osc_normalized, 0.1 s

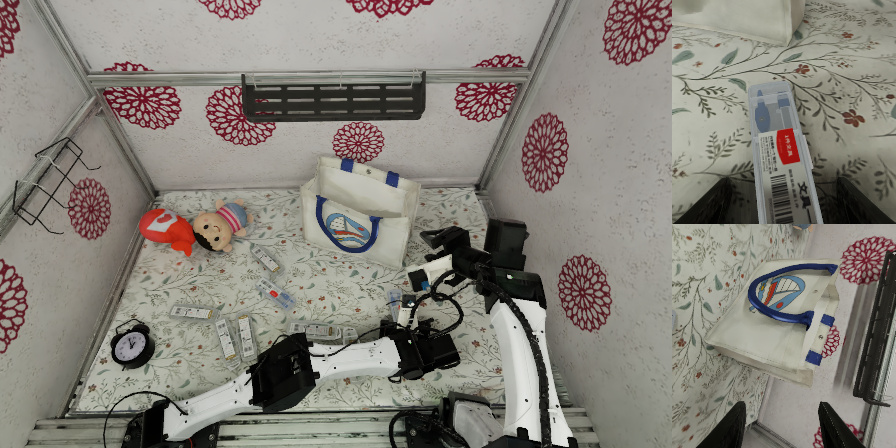R 308 -261 273, 71 48 -51, 44 25 86, 53. L 250 -228 14, 79 -6 -61, -8 -100 -2, 74. Camera -128 -56 892, 63 -1 -77, -2 -100 -1

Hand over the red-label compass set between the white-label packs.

[0.000, 0.000, 0.000, 0.000, 0.000, 0.000, -0.14, 0.000, 0.000, 0.000, 0.000, 0.000, 0.000, -0.60]
